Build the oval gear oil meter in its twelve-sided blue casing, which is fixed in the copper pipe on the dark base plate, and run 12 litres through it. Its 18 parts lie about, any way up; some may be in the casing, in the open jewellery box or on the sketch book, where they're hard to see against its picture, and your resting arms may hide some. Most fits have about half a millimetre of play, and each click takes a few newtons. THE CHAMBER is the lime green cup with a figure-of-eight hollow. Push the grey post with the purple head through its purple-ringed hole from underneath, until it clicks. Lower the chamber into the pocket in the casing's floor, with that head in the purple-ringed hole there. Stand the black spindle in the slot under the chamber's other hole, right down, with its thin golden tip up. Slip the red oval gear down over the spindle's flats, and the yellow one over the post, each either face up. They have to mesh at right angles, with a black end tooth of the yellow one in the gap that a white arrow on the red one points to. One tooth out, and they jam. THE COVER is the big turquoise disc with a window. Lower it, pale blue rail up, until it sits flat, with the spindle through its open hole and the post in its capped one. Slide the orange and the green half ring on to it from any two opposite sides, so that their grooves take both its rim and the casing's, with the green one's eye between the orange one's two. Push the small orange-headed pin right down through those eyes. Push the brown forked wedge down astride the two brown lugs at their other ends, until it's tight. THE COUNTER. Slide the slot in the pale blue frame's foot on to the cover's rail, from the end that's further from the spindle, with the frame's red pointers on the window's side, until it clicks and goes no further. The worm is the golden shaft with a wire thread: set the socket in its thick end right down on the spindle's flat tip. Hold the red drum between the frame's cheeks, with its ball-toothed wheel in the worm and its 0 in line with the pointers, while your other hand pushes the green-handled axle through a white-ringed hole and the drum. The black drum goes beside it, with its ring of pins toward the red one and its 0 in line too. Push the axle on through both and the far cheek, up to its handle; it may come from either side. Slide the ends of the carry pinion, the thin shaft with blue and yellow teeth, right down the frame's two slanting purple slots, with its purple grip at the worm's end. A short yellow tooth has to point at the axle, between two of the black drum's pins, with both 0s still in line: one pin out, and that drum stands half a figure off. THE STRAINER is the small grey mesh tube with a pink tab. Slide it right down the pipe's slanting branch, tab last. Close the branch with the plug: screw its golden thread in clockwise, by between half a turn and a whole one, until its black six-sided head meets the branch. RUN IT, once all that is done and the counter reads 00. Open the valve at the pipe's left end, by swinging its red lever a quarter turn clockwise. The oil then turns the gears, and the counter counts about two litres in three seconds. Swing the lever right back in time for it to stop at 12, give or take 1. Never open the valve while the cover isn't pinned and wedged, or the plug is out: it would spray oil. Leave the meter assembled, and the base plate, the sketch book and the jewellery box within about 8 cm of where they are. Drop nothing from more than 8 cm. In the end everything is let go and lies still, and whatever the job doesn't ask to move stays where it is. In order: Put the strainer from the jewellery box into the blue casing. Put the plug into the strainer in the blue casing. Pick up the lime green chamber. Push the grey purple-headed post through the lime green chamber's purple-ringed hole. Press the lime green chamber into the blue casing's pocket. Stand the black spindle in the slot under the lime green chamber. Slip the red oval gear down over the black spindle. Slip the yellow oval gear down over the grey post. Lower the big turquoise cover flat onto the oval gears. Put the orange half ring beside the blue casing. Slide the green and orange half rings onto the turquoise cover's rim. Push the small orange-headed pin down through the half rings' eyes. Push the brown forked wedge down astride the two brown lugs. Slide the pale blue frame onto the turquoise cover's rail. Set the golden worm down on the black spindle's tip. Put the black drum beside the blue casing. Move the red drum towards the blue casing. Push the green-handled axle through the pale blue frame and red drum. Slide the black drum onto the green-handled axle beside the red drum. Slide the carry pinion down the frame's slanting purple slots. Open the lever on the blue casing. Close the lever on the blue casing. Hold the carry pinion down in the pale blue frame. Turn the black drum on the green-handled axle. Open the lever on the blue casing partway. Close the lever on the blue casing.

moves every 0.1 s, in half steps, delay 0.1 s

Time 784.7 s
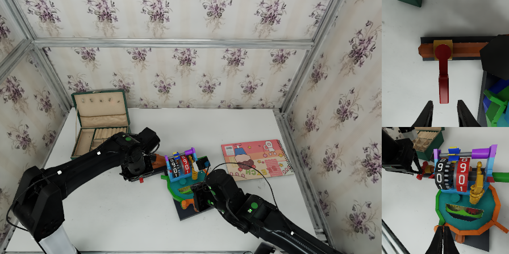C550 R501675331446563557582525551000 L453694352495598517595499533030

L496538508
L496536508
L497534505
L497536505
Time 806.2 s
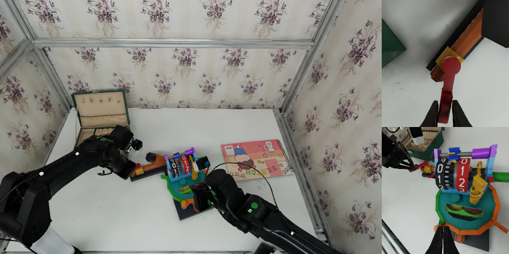C550 R501675331446563557582525551000 L440698357508598519587503451017

L530532467488440497500
L530532467489442499500
L528532468489442499500
L527532466484442500500
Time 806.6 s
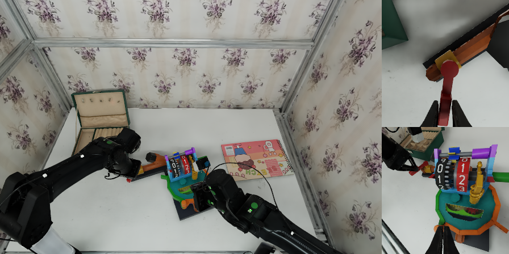C550 R501675331446563557582525551000 L444698357505597523598501478016

L527536466483442501500
L527540466480444503500
L518550458475448507500
L496562450469450512500
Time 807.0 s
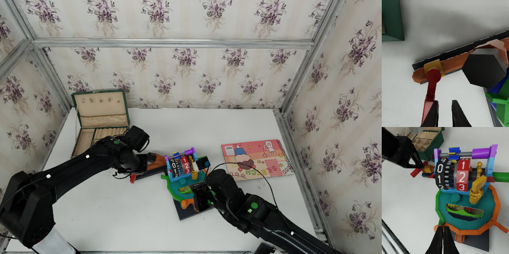C550 R501675331446563557582525551000 L452694359507595530600491504016

L481566446468456517500
L477564444466456522500
L477562444467458523500
L474562444467460526500
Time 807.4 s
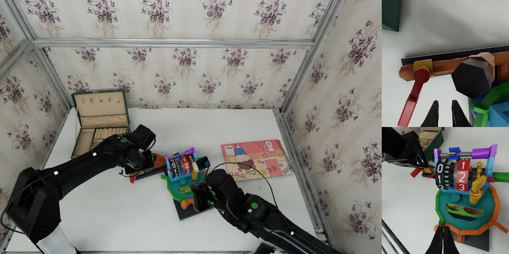C550 R501675331446563557582525551000 L457694361508595530596484525016

L464564442468472527500
L457566439468482530500
L453566437468492530500
L455566439468496530500
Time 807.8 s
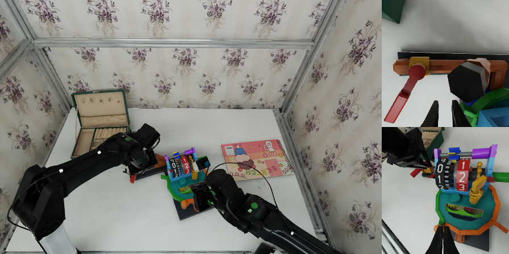C550 R501675331446563557582525551000 L459694361507595530591482537016

L456564441468498530500
L456564441469498532500
L458558444471500528500
L463540450477500523500
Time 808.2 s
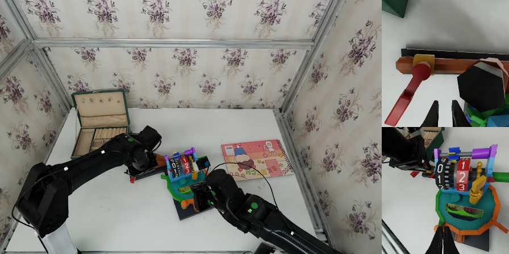C550 R501675331446563557582525551000 L457698359502597525591489539016

L468524459482500516500
L475514471489500511500
L485508481492500506500
L491504489495500504500
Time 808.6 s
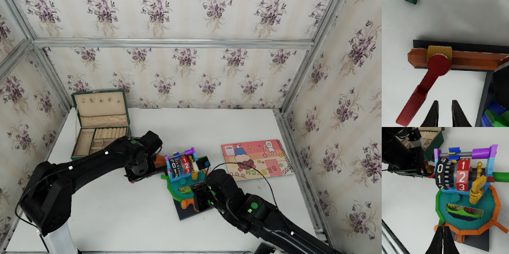C550 R501675331446563557582525551000 L454701355494598518592498540016

L499500496
hold
hold
hold
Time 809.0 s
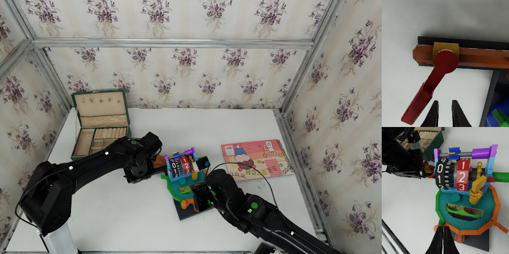C550 R501675331446563557582525551000 L453702353493598516592500540016

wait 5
L500484503502502499500
L497468502502504499500
L497454502
L500442503
L496442501502514499524
L489448496502524499524
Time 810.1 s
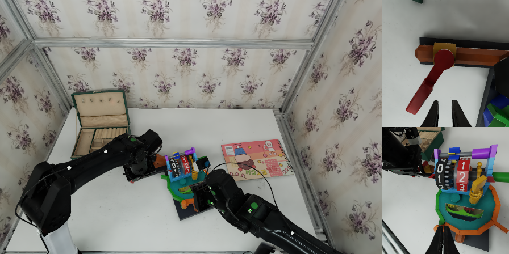C550 R501675331446563557582525551000 L453698354493598516592501539022

L481458492502536499513
L477460493503544498500
L472468494502550496500
L473478491500554497500
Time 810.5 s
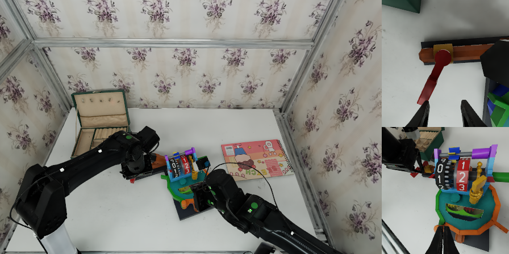C550 R501675331446563557582525551000 L451694354494598517597502525040

L477488493499554496500
L483490498502554493500
L491494502504546492500
L495496504505540491500
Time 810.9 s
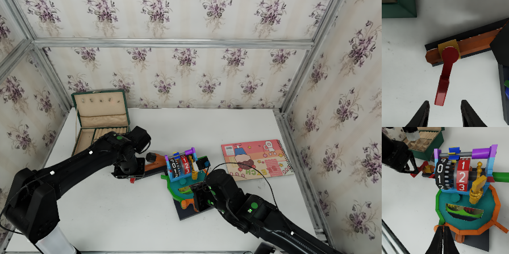C550 R501675331446563557582525551000 L446694352496599515600504502040

L502504506505528491500
L505510506507518489500
L508514507507512489500
L509518508507508489500
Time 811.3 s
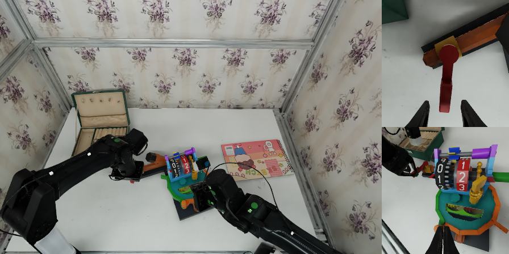C550 R501675331446563557582525551000 L445698351497599514599504490040

L510518510507504489500
L510520513508504491500
L510516513507502489476
L510512510505502491476
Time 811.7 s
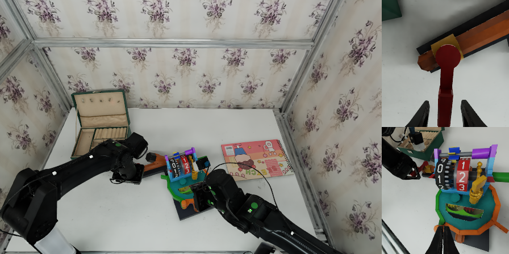C550 R501675331446563557582525551000 L445702351498599515599503488034

L512506509505500491487
L513502507504496492500
L518500506504488492500
L521500507504480492500
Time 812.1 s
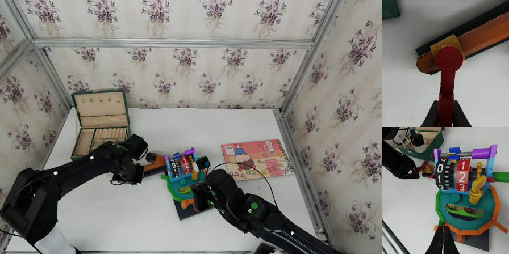C550 R501675331446563557582525551000 L445703352498599516599503490016

L523500507502474493500
L526498507502472493500
L527498509503470490500
L527498509503470490500
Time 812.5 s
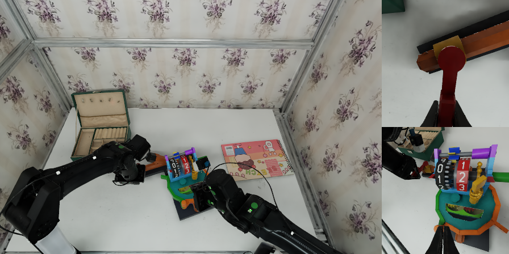C550 R501675331446563557582525551000 L446703351496599517600504500016

L529498511503470490500
L529498511504468492500
L527498512504468492500
L525498513504468492500
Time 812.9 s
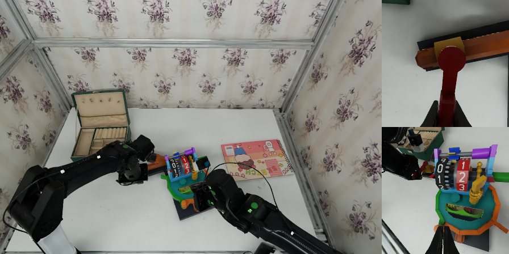C550 R501675331446563557582525551000 L448704351494599516599503514016

L527496515504468492500
L527496515504468492500
L525496516504468492500
L525496516504468492500
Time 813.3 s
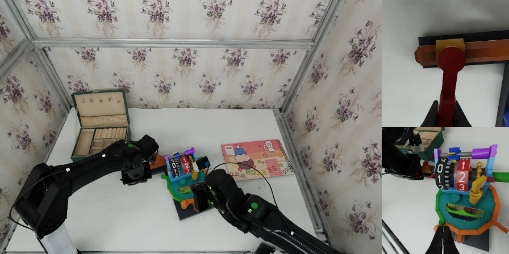C550 R501675331446563557582525551000 L450704352492599515596503528016

L521496517505476493500
L517496515505484493500
L513496513505492493500
L511496514505494493500
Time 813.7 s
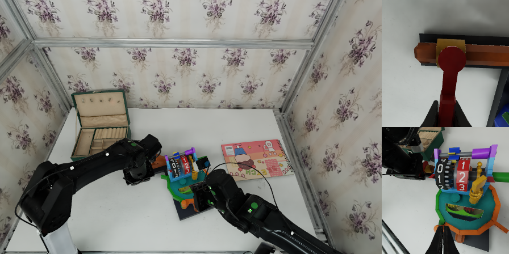C550 R501675331446563557582525551000 L452704352491599514593503538016

L511498514503496495500
L511498514503496495500
L510496513503496495500
L509496511503498495500
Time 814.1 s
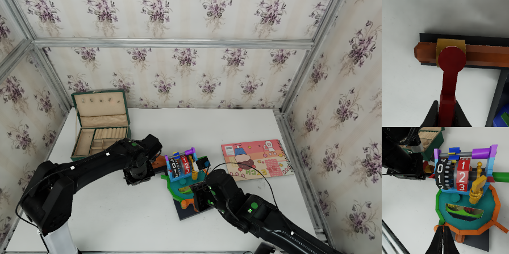C550 R501675331446563557582525551000 L452704352491599514592503539016

L509498508
L509498508
L509498508
L509498508
